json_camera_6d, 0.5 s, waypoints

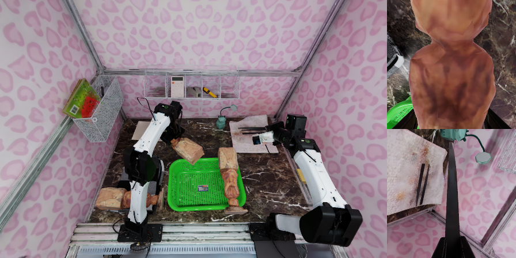R 368 0 799, -9 -25 96, -32 -91 -27, 15. L -103 64 878, 5 57 82, 67 -63 40, 70. Camera 889, -1 -65 -76
{"right": {"position": [0.368, 0.000, 0.799], "rotation": [-0.941, 0.337, -0.003, -0.324, -0.908, -0.266], "gripper": 0.015}, "left": {"position": [-0.103, 0.064, 0.878], "rotation": [-0.742, -0.526, 0.416, 0.669, -0.628, 0.398], "gripper": 0.070}}

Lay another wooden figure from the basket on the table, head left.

{"right": {"position": [0.368, -0.001, 0.799], "rotation": [-0.941, 0.337, -0.004, -0.324, -0.908, -0.267], "gripper": 0.000}, "left": {"position": [-0.145, 0.031, 0.940], "rotation": [-0.950, -0.248, 0.192, 0.312, -0.799, 0.513], "gripper": 0.029}}
